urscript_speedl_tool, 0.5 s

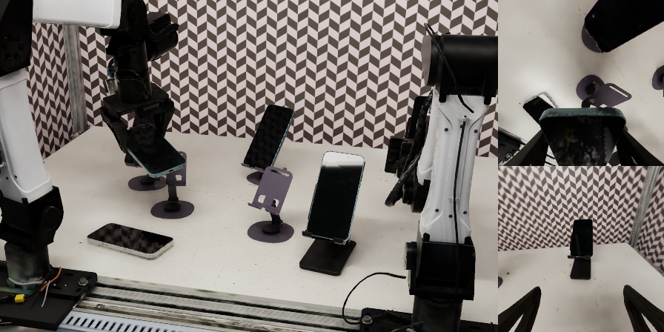R 328 424 1113, 23 9 97, 97 7 -24, 98. L -196 407 1129, 3 98 20, 83 -14 55, 71. Camera 562, 0 38 93, 100 0 0

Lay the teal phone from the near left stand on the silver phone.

speedl(in_tool([0.000, 0.000, 0.000, 0.00, 0.00, 0.00]), a=5) # right
rq_move(0) # right
speedl(in_tool([-0.065, -0.134, 0.151, 0.21, -0.22, -0.58]), a=5) # left
rq_move(115) # left
